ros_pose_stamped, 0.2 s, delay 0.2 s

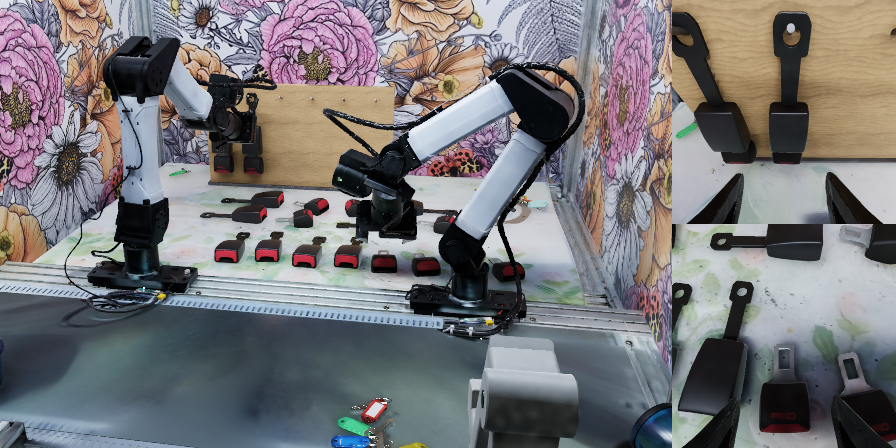R 140 -143 67, 61 8 -79, 12 -99 -1, 67. L 483 251 175, 93 3 -37, 2 -100 -1, 59. Camera -1079 -254 595, 91 16 -38, 17 -99 0
right_pose: {position: {x: 0.1397, y: -0.1433, z: 0.0668}, orientation: {x: -0.944, y: -0.055, z: -0.326, w: 0.022}}
right_gripper: {position: 0.0673}
left_pose: {position: {x: 0.4833, y: 0.2510, z: 0.1754}, orientation: {x: -0.829, y: -0.007, z: -0.559, w: 0.011}}
left_gripper: {position: 0.0592}

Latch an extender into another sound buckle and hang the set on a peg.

right_pose: {position: {x: 0.1395, y: -0.1433, z: 0.0667}, orientation: {x: -0.944, y: -0.055, z: -0.325, w: 0.022}}
right_gripper: {position: 0.0684}
left_pose: {position: {x: 0.3552, y: 0.2221, z: 0.1251}, orientation: {x: -0.954, y: -0.015, z: -0.300, w: 0.002}}
left_gripper: {position: 0.0603}
